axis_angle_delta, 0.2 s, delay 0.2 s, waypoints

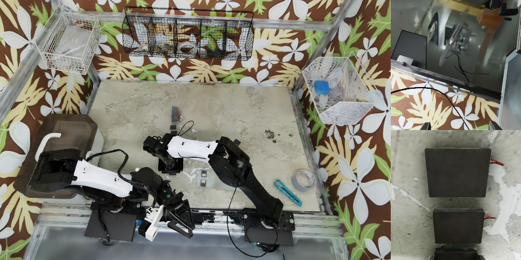R 163 103 16, -1 -2 -100, 12 -99 1, 28. L -95 -4 274, -69 -70 16, -30 7 -95, 43. Camera -169 -16 926, 52 3 -85, 9 -100 2

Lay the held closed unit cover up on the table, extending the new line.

right position: 0.0 0.1 -0.1; rotation: 0.99 0.01 -0.17 0.6; gripper: 3.4
left position: 0.0 0.0 0.0; rotation: 0.53 0.79 0.32 0.1; gripper: 4.3
